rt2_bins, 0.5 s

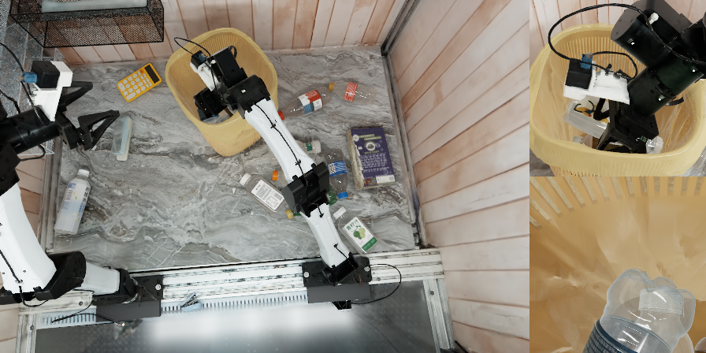R 497 19 210, 39 51 -77, 65 -74 -16, 78. L 350 187 488, 56 -73 -39, -78 -62 5, 80. Camera 21 -95 1075, 26 -2 -97, -8 -100 0

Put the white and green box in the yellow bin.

0 116 105 174 128 112 123 42 128 128 128 128 128 128 40
